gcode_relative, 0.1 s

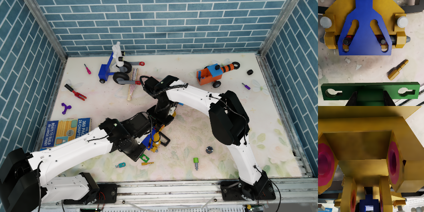R 251 50 52, -32 28 -91, -65 -76 -1, 20. L 148 128 79, 13 -11 -99, -63 -77 0, 31. Camera -100 31 833, 51 0 -86, -2 -100 -1

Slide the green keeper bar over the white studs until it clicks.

T1 G91 G1 X0.0 Y-0.1 Z-0.4 A0.1 B0.3 C0.0 S4.2
T2 G91 G1 X0.0 Y0.0 Z0.0 A0.0 B0.0 C0.0 S15.7
